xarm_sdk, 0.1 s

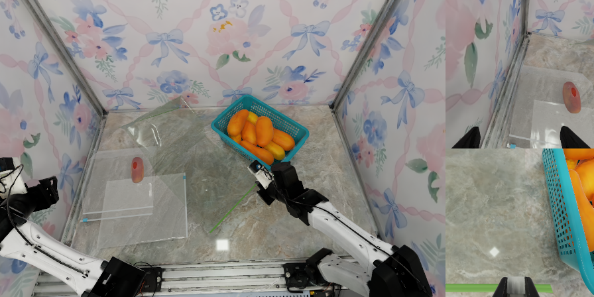R 288 -141 124, 61 37 -70, 66 -72 19, 14. L 210 494 318, 82 20 -54, 25 -97 1, 73. Camera -85 -2 918, 55 -1 -84, -3 -100 -1
right.set_servo_cartesian([288.0, -140.9, 124.3, 164.7, -43.4, 53.1])
right.set_gripper_position(133)
left.set_servo_cartesian([210.0, 494.2, 317.9, 178.5, -57.6, 15.7])
left.set_gripper_position(673)

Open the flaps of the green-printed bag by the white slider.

right.set_servo_cartesian([297.7, -139.8, 124.9, 164.5, -46.5, 52.7])
right.set_gripper_position(0)
left.set_servo_cartesian([210.3, 494.1, 317.7, 178.5, -57.6, 15.7])
left.set_gripper_position(684)
